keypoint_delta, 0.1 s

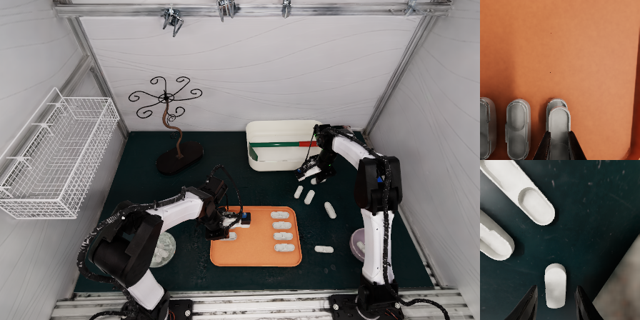R 319 830 617, -3 100 7, -33 -8 94, 38. L -41 824 370, 37 93 -1, 1 -2 -100, 18. Camera 865, 1 76 65, 100 -1 0

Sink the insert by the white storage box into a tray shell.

R500500500501500496499500504 L500498499499501507499501496
